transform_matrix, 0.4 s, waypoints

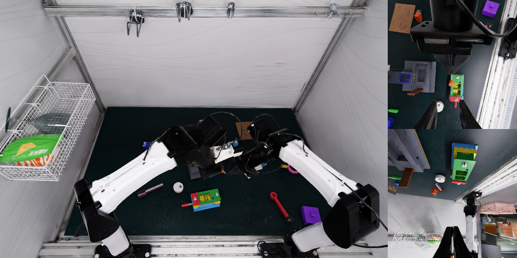R 232 -81 202, -11 70 -71, -97 -24 -9, 2. L 217 -30 274, 20 -47 -86, -97 -25 -9, 33. Camera -121 56 877, 64 -1 -77, -1 -100 1
right matrix: 0.228 -0.968 -0.106 0.232 -0.674 -0.236 0.700 -0.081 -0.703 -0.088 -0.706 0.202; gripper: 0.002
left matrix: 0.170 -0.965 0.198 0.217 -0.846 -0.246 -0.474 -0.030 0.506 -0.087 -0.858 0.274; gripper: 0.033

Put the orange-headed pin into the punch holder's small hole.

right matrix: 0.236 -0.966 -0.106 0.232 -0.672 -0.241 0.700 -0.081 -0.702 -0.094 -0.706 0.202; gripper: 0.000
left matrix: 0.171 -0.966 0.195 0.218 -0.850 -0.245 -0.466 -0.042 0.498 -0.085 -0.863 0.259
